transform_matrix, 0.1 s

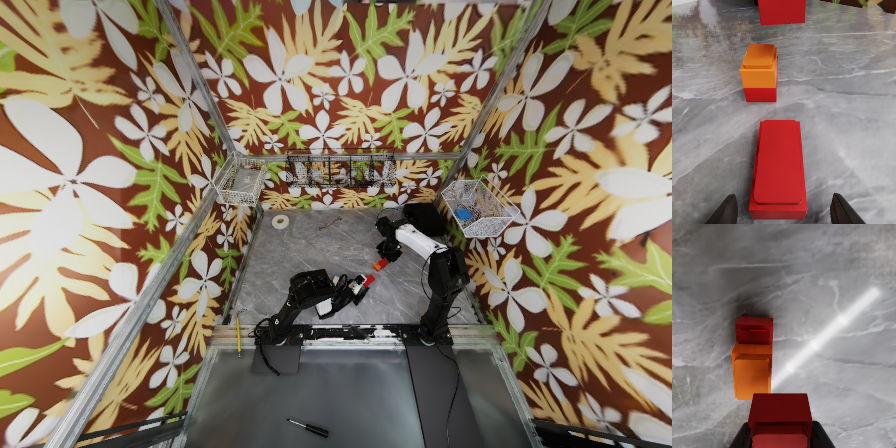R 307 -174 102, -4 -1 -100, -75 -66 4, 31. L 213 -63 25, 60 -73 -34, -77 -63 0, 53. Camera -138 52 922, 64 2 -77, 0 -100 -2
right matrix: 0.664 -0.747 -0.037 0.307 -0.747 -0.664 -0.012 -0.174 -0.016 0.035 -0.999 0.102; gripper: 0.031
left matrix: 0.215 -0.773 0.597 0.213 -0.261 -0.634 -0.728 -0.063 0.941 0.001 -0.339 0.025; gripper: 0.053

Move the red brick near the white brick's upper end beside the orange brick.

right matrix: 0.638 -0.770 0.000 0.283 -0.770 -0.638 0.006 -0.144 -0.005 -0.004 -1.000 0.103; gripper: 0.000
left matrix: 0.225 -0.777 0.588 0.218 -0.269 -0.629 -0.729 -0.066 0.936 0.006 -0.351 0.019
